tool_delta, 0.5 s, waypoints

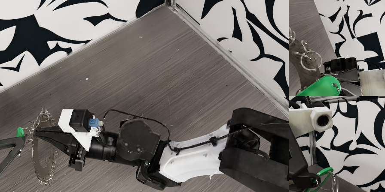R -197 522 222, -97 -20 13, 14 1 99, 3. L -233 498 188, 69 23 68, 41 -90 -12, 17. Camera 753, 0 86 50, 100 0 0

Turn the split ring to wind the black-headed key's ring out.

R507500500500503499497 L491476506504499491493
